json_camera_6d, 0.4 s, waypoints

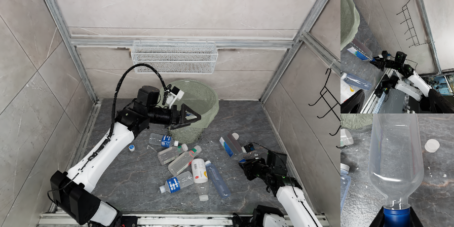R 352 240 837, -27 -3 96, 91 -33 24, 30. L 79 25 636, 96 14 25, 27 -24 -93, 89. Camera 874, 1 -65 -76
{"right": {"position": [0.352, 0.240, 0.837], "rotation": [-0.312, -0.943, -0.117, 0.912, -0.331, 0.240], "gripper": 0.030}, "left": {"position": [0.079, 0.025, 0.636], "rotation": [0.070, -0.960, 0.272, 0.274, -0.244, -0.930], "gripper": 0.089}}

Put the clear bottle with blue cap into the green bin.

{"right": {"position": [0.311, 0.193, 0.726], "rotation": [-0.509, -0.729, -0.457, 0.662, -0.671, 0.334], "gripper": 0.000}, "left": {"position": [0.079, 0.025, 0.636], "rotation": [0.070, -0.960, 0.271, 0.274, -0.243, -0.931], "gripper": 0.090}}
